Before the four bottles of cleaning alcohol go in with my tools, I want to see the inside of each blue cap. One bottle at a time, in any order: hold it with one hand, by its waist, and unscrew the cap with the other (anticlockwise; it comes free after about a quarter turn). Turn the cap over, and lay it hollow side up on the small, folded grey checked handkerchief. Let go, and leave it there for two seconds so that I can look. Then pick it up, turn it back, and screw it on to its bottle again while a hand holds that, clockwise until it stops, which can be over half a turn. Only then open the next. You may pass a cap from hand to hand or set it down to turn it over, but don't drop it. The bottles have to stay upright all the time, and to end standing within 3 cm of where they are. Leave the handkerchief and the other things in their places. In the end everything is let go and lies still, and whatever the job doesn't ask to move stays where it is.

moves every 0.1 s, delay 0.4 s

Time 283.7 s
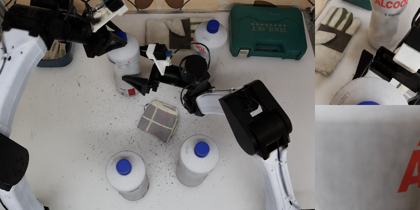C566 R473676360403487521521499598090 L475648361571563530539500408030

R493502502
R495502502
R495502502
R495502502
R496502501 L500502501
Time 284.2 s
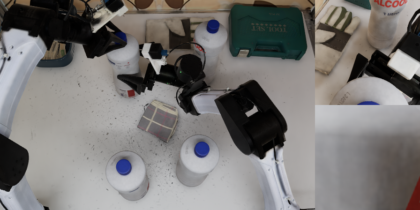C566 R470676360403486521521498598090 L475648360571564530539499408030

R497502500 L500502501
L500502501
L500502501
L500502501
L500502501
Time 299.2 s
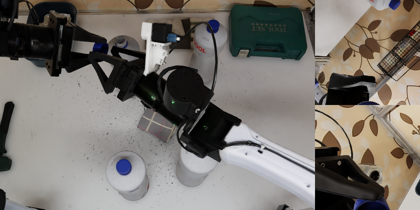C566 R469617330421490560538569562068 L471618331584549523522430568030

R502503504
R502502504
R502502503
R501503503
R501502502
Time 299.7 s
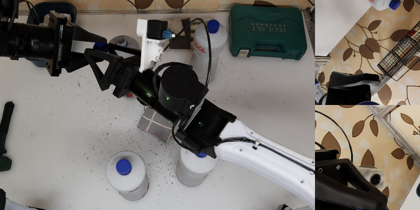C566 R467617331421490560538569562068 L471618331584549523522430568030

R501502502
R501502502
R501501502
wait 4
R500500500500500500460
R500500500500500500460
R500500500500500500464
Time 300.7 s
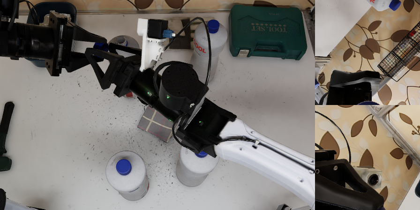C566 R467618332421490560538569562068 L471619331584549523523430568030

R499499499501500501483
R499499499501500501484
R499499499501500501484
R500499499500500501484
hold
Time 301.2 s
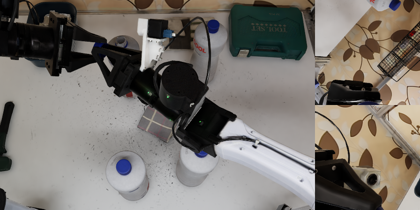C566 R468618332421491560539569562030 L471618331584549523522430568030

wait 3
L500500500500500500540
L500500500500500500540
L500500500500500500535
R500502500 L500500500500500500508
R500504500
R500504500
R500504500
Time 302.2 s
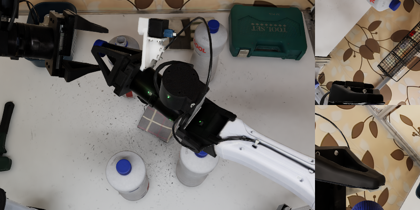C566 R468617332421489560538569562030 L471618331584549523522430568072

R500503500
R511501495
R523499489
R531502486496502495490
R535498485494503493490
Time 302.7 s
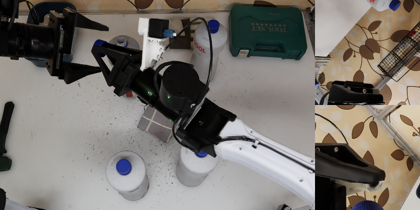C566 R468617332421489560538569562030 L471618331584549523522430568075

R532506488490506488490
R529525492485507483490
R524544498481509480490
R522552501480510478490
R518536500486508484490
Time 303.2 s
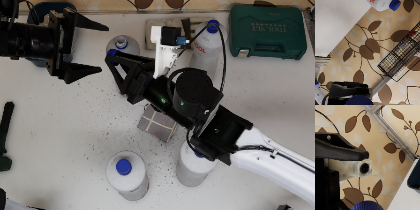C566 R475619328421496561542569559030 L471618331584549523522430568075

R518531501488508486490
R517529502488508487490
R515525502490507488490
R513530503489508487490
R513536505488508486490
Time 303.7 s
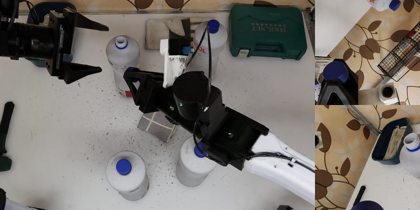C566 R482636327429526565562567541030 L471618331584549523522430568075

R512535505489508487490
R513537505488508486490
R513537506488508486490
R512534507489508487490
R513537506489508486490
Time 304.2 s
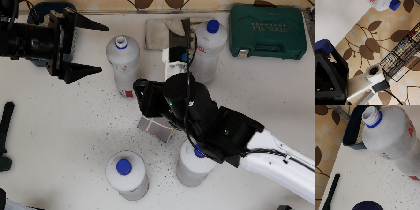C566 R487650328440547565575560527030 L471618331584549523522430568075

R513538506489509486490
R512534506490508487490
R512536507489509486490
R513537507488509485490
R512532506490508486490
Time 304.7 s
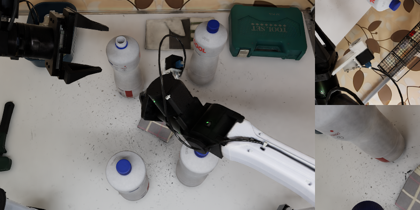C566 R490668329456568559587547511030 L471618331584549523522430568075

R513535505489508485490
R514537504488509484490
R513530505490508485490
R514533503488508483490
R515532502487508483490
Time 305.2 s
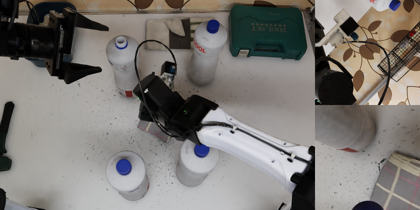C566 R492685330473582551595532498030 L471618331584549523522430568075

R514526502489508485490
R516525500490507485490
R517521498491506486490
R514517499492506487490
R514514499493505488490
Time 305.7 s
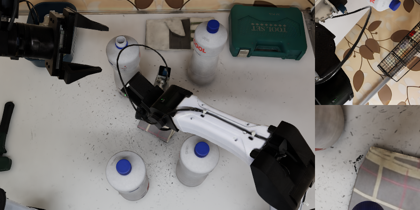C566 R493699333491591540598516487030 L471618331584549523522430568075

R513511498495504490490
R513509498497503492490
R512508499499502494490
R511509499499502494490
R511509499499501494490
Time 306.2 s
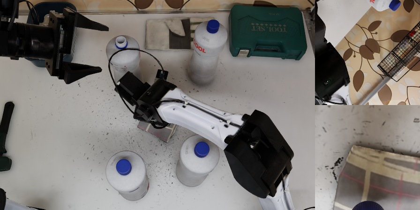C566 R494706333501595532598505482030 L471618331584549523522430568075

R511510498499501494490
R511512498499501494490
R511510499499501494490
R511508499499501494490
R511506499499501494490
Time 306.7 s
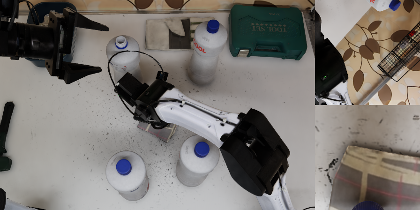C566 R494708333503595531598503481030 L471618331584549523522430568075

R511505499499501495490
R511505499499501495490
R511505499499501494490
R510504498499501495490
R507503498499501496490
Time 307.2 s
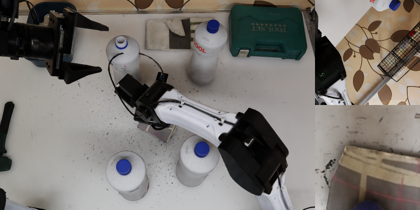C566 R495709333503595531598503481030 L471618331584549523522430568075

R505501498
R503500499
hold
hold
hold
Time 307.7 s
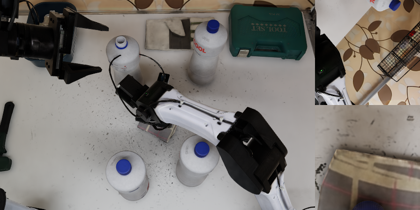C566 R497710333507595531598500480030 L471618331584549523522430568075

hold
hold
R499499501500500501539
R499499501501500501539
R499499500500500501527
hold
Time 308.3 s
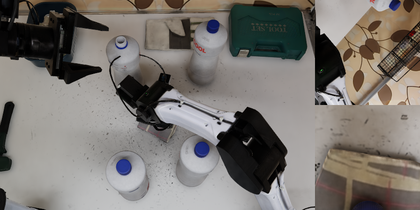C566 R497710332508595530598498479030 L471618331584549523522430568075

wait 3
R498490497
R497480494
R496464489
R494448486
R494453487
R495464489
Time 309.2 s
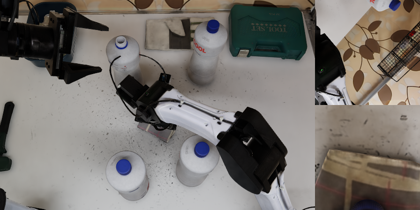C566 R498710332509595530598498479068 L471618331584549523522430568075

R499478492
R501487494
R499488496
R497487497
R497487497
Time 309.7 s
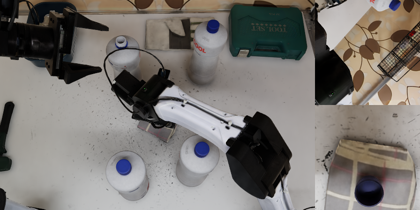C566 R497701330508595530598498478068 L471618331584549523522430568075

R496488499502499502500
R497492499
R498497500
hold
R500502501
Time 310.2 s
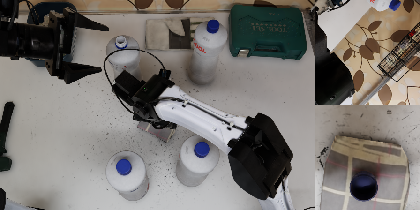C566 R497698329508595529598498479068 L471618331584549523522430568075

R500502501
R500502501
R500502501
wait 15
R501513503
R501522505
R502529506
R503532505
R503523504
R503518505
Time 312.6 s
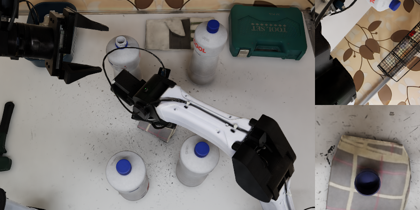C566 R496697329507595531598500479068 L471618331584549523522430568075

R504515505
R505516504
R506518503
R506517503
R506517502
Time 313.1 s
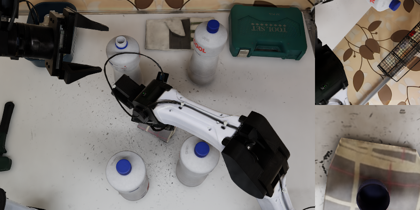C566 R495705331507595531598500479068 L471618331584549523522430568075

R506516502
R506514501
R506512500
R506509499
R506508499
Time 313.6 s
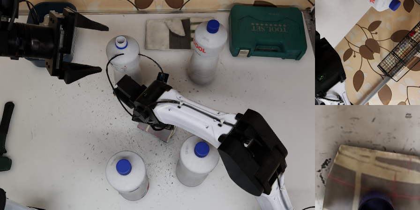C566 R496709332507595531598500479068 L471618331584549523522430568075

R506508499
R506508499
R505507498
R503505498
R501502499
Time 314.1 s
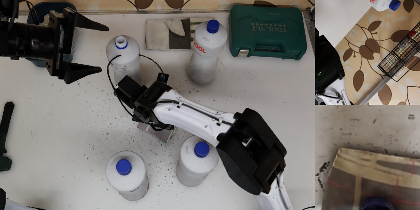C566 R496710333506595532598500479068 L471618331584549523522430568075

hold
hold
hold
R499500499500500500460
R499500499500500500460
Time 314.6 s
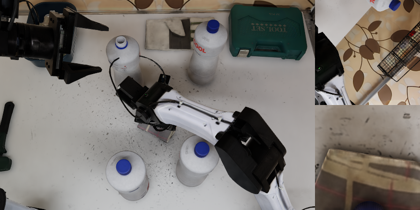C566 R497712332508595530598498479068 L471618331584549523522430568075

R499500499500500500464
R499500499500500500483
R500500499500500500484
R500500500500500500484
R500500500500500500484
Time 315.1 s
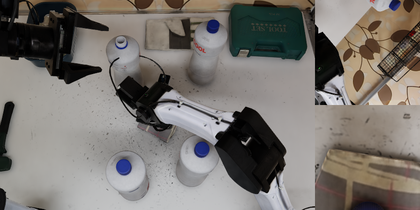C566 R497712332508595530598498479030 L471618331584549523522430568075

R500488500
R500475500
R498462501503499503490
R497451502506497507490
R497444502510495511490
R496436503514494516490
R494435504517492519490
R490437506519491521490
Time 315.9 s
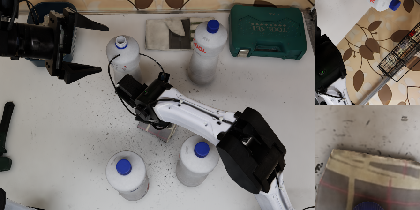C566 R497708333508595531598499480030 L471618331584549523522430568075

R487439507520490522490
R485438509521490523490
R484436510522490524490
R484433511523490525490
R483431511523489526490
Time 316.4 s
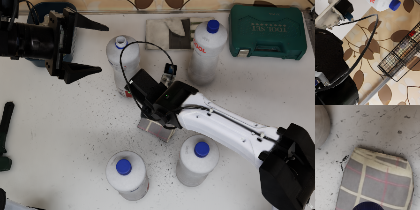C566 R498691332491590543598516488030 L471618331584549523522430568075

R483430510524489526490
R482428509524489526490
R482427507525489526490
R482426507525488527490
R483425506525488527490
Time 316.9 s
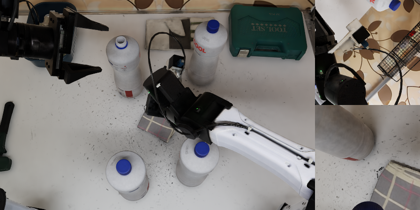C566 R494673333462572559590542506030 L471618331584549523522430568075

R483423504526488527490
R482422502526488528490
R482422499527488528490
R483421498527489528490
R484422496526489527490
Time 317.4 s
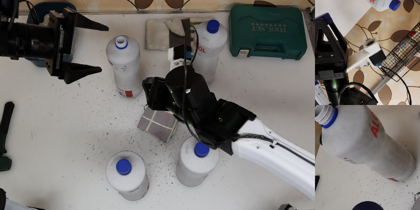C566 R490657336440547565575560526030 L471618331584549523522430568075

R484422495526490526490
R483428493523491523490
R481437492521492520490
R486454493515494514490
R491461493512495511490
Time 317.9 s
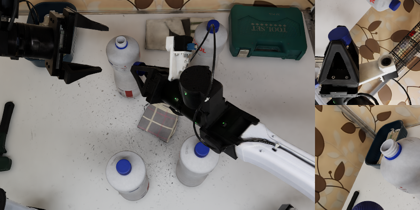C566 R483639337425515565554570547030 L471618331584549523522430568075

R495462491510496509490
R496463491509497508490
R497466492508497507490
R497467492508497507490
R498472493507498506490
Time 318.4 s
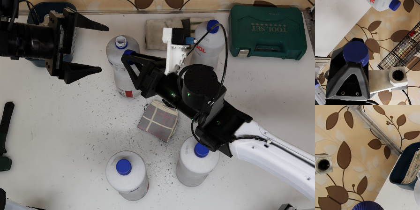C566 R479632337422499563544570556030 L471618331584549523522430568075

R500480494505498504490
R501488496503499502490
R502493498
R502495498
R502496499
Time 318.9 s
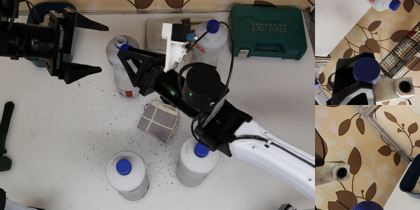C566 R478626336421492561539569560030 L471618331584549523522430568075

R502497499
hold
hold
R500503501
R500502501
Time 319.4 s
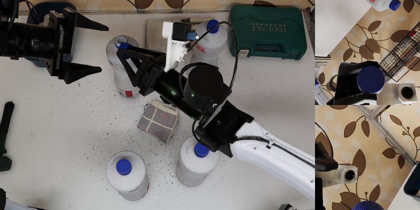C566 R478623335421490560538569562030 L471618331584549523522430568075

R500503501
R500503501
R500502501
R500502501
R500502501
R491498498
R483495497
R482495496
R482502500
R483511504497502497490
R482513504497502497490
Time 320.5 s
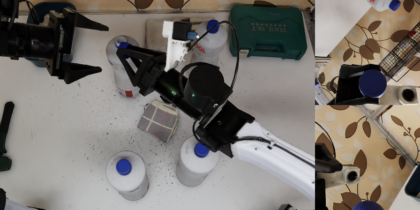C566 R477620334420488559537568563030 L471618331584549523522430568075

R486513504497502497490
R489511504497502497490
R490510504498502497490
R488509503498501497490
R488512503498501497490
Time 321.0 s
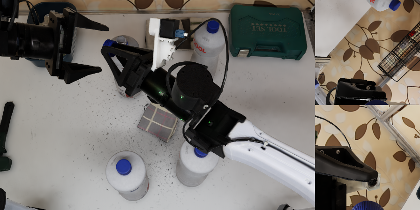C566 R471617331420487558535568564030 L471618331584549523522430568075

R488513504497501497490
R489513504497501497490
R491512504497501497490
R493513504498501497490
R494514505498501497490
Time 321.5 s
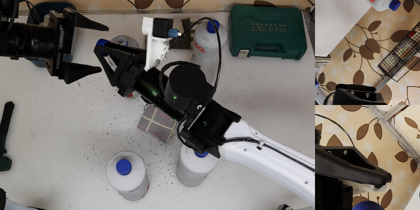C566 R469615331420486559535568564030 L471618331584549523522430568075

R494515505498501497490
R494515504498501497490
R494514504498501497490
R495512504498501498490
R497507502
R500502501
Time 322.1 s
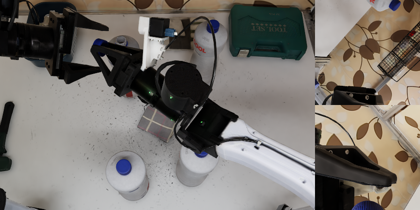C566 R468615331420487559536568564030 L471618331584549523523430568075

hold
hold
hold
hold
L500500500500500500460
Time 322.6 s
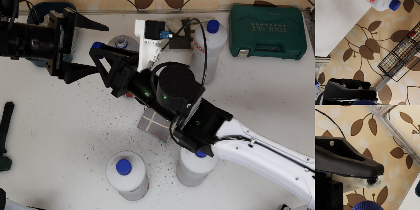C566 R466619332421490560538568562030 L471618331584549523523430568075

L500500500500500500460
L500500500500500500460
L500499500501500499477
R499501498 L501499500500499499481
R499501498 L501499500498499499482
R499501498 L500499500498499499482
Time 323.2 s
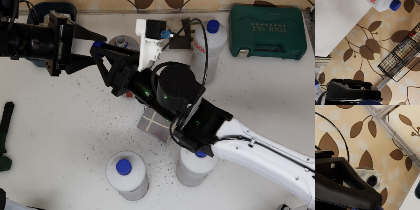C566 R467618332421489561539569562030 L471619331584549523523430568035

R499501498
R499501498
R499501498
R499501498
R499501498
R499501498
R499501498
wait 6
R499501499501499499540
R499500499501499499540
R499501499499499500540 L501499499503501500484
R501501502498501501522 L502499499507504501485
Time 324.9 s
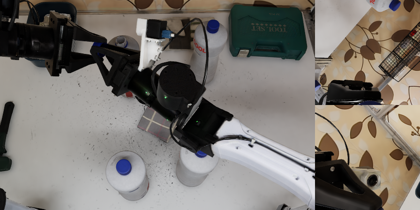C566 R467618333422489561538569561030 L471619331584549523524429567032

R501501502497501501515 L503499499509505502485
R501501502497501502500 L502500499508505502490
R501501502497501502500 L501500499508504502490
R502500502 L501500499507504502490
R502500502 L501500498505503501490
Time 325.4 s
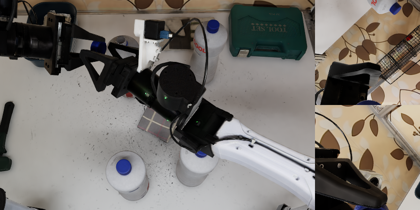C566 R466618332420489560539567564089 L470619331584549524518434573030

R515498496 L501501498503502501490
R529496489 L500501497
R527495490 L500501498
R531493495503501500500 L500503499502499506490
R533496500505500499500 L500505500504499512490
